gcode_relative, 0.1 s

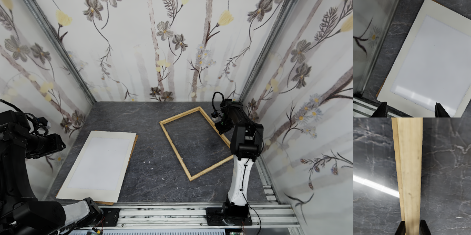R 444 -360 36, -1 -3 -100, 44 -90 2, 13. L 227 449 248, 35 14 -93, 37 -93 0, 50. Camera -60 -60 803, 64 -1 -77, -1 -100 1

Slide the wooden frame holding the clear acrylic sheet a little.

T1 G91 G1 X5.1 Y6.7 Z0.0 A0.2 B-0.1 C3.7 S0.0
T2 G91 G1 X0.0 Y0.0 Z0.0 A0.0 B0.0 C0.0 S50.0
